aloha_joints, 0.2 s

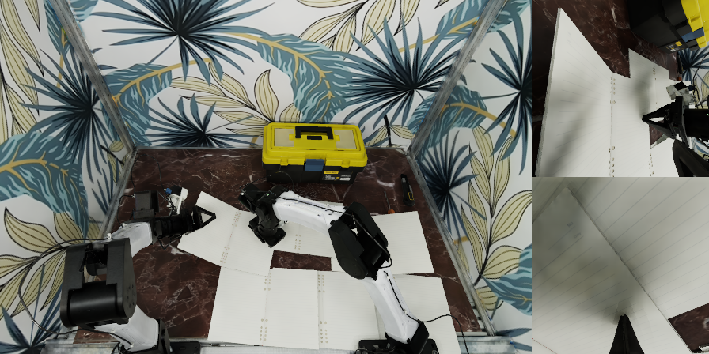R joints 46 133 105 -57 0 95, 325 36 18, 5 8 -100, -75 -66 -9, 0. L joints 8 91 43 -8 50 -13, 350 223 97, 45 -71 -54, -14 -65 74, 95. Camera -116 48 897, 62 -2 -78, -1 -100 1
[0.144, 1.595, 0.755, -0.135, 0.879, -0.228, 1.00, 0.796, 2.327, 1.837, -0.989, 0.003, 1.655, 0.00]

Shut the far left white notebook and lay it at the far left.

[0.151, 1.625, 0.748, -0.023, 0.834, -0.250, 0.58, 0.776, 2.389, 1.847, -1.042, -0.041, 1.645, 0.00]
